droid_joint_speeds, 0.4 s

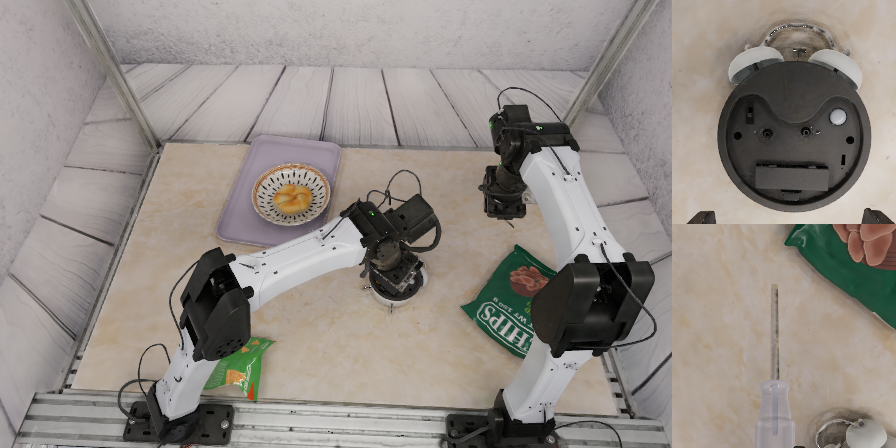R joints 5 108 108 -79 9 97, 392 -303 207, 20 -14 -97, -98 6 -21, 17. L joints -56 123 112 -60 -6 -15, 292 -96 139, 28 -22 -93, -64 -77 -2, 64. Camera -96 -1 867, 55 3 -83, 4 -100 0

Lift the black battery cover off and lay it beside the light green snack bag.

[0.00, -0.01, -0.02, 0.01, 0.00, 0.00, 1.00, 0.00, 0.00, 0.00, -0.01, 0.00, 0.00, 0.26]
